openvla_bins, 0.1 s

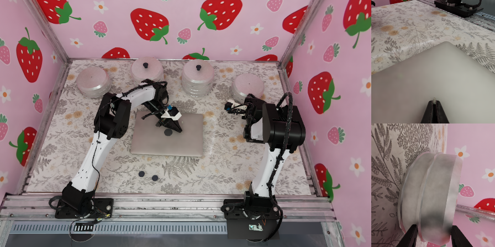R 295 -111 1044, 11 -65 75, 6 -75 -66, 42. L -29 27 983, 71 70 9, -62 68 -40, 5. Camera 891, 2 -50 -87

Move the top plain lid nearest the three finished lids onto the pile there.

128 128 128 128 128 128 96 128 127 126 129 128 128 11
